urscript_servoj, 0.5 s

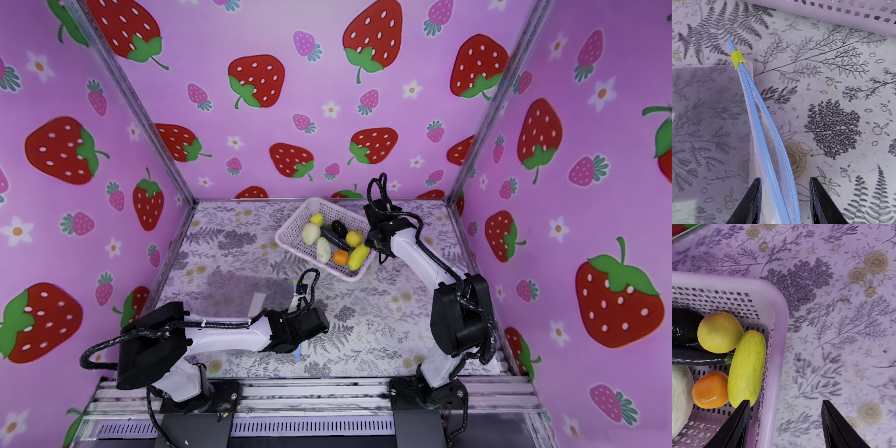R joints 20 98 79 -46 15 41, 402 -215 160, 48 -12 -87, -41 -91 -10, 52. L joints -67 94 47 -23 -36 -50, 212 49 57, 63 -3 -77, -16 -98 -9, 34. Camera -110 -59 900, 63 -1 -78, -1 -100 0
servoj([0.3410, 1.7034, 1.3817, -0.8066, 0.2670, 0.7170]) # right
rq_move(112) # right
servoj([-1.1740, 1.6360, 0.8119, -0.3973, -0.6238, -0.8711]) # left
rq_move(162) # left

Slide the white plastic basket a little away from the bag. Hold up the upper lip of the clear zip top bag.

servoj([0.3532, 1.8139, 1.5469, -1.0024, 0.2021, 0.8331]) # right
rq_move(128) # right
servoj([-1.2343, 1.7092, 0.8936, -0.4979, -0.6649, -0.9702]) # left
rq_move(163) # left
